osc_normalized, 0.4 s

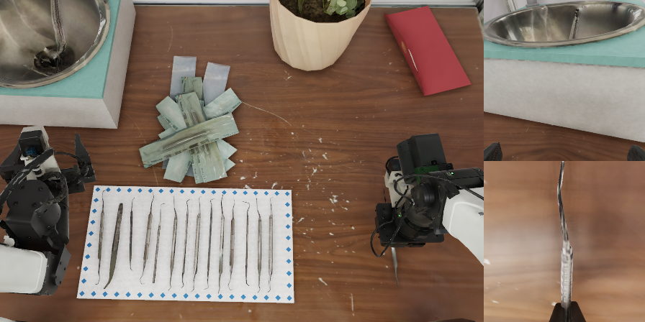R 204 -285 33, 0 0 -100, 0 -100 0, 6. L 354 327 96, 95 22 -21, 20 -97 -10, 92. Camera -2 -1 850, 40 -1 -92, -1 -100 1

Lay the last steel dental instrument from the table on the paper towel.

[-0.007, 0.341, 0.055, -0.004, 0.001, -0.014, 1.00, 0.000, 0.000, 0.000, 0.000, 0.000, 0.000, -1.00]
